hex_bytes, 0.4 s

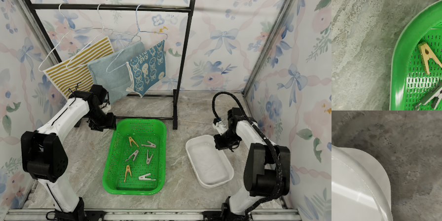R 262 806 434, -19 97 13, 95 15 28, 5. L -272 738 492, 14 98 11, 99 -14 0, 60. Camera 882, 0 77 63, 100 -1 0

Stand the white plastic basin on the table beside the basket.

7D38188A27F97F8803FFF7F282F8187CE70F80C5B1
